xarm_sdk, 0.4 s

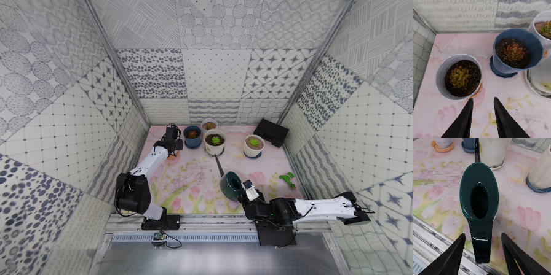R 110 -143 139, 64 32 -70, 47 -88 2, 59. L 419 256 174, 65 6 -76, 3 -100 -5, 37. Camera -98 55 887, 62 0 -78, 0 -100 0
right.set_servo_cartesian([109.7, -142.6, 138.9, 178.0, -45.6, 29.4])
right.set_gripper_position(557)
left.set_servo_cartesian([418.7, 255.9, 174.4, -176.0, -40.3, -0.6])
left.set_gripper_position(348)

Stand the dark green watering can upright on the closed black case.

right.set_servo_cartesian([107.0, -139.7, 129.7, 180.0, -44.9, 29.0])
right.set_gripper_position(452)
left.set_servo_cartesian([418.9, 255.8, 174.6, -176.0, -40.3, -0.6])
left.set_gripper_position(339)
